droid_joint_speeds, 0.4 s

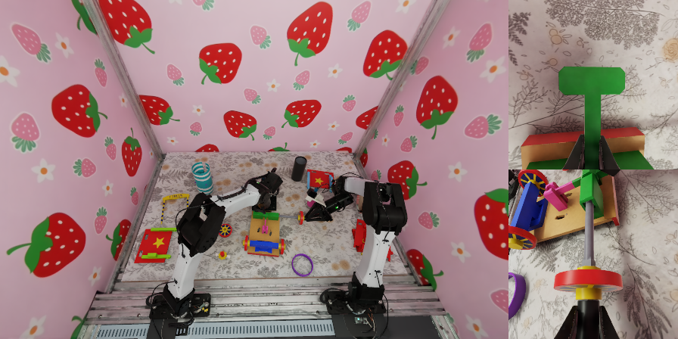R joints -3 122 77 -69 -51 -87, 311 -193 50, -18 81 -56, 90 -10 -43, 19. L joints -43 121 92 -41 -5 -37, 363 -10 53, 32 -18 -93, -11 -98 15, 12. Camera -132 66 863, 67 -2 -74, -2 -100 1

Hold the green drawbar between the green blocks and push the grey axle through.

[0.03, -0.10, -0.02, 0.03, 0.04, 0.12, 1.00, 0.00, 0.01, 0.00, 0.00, 0.00, 0.00, 1.00]
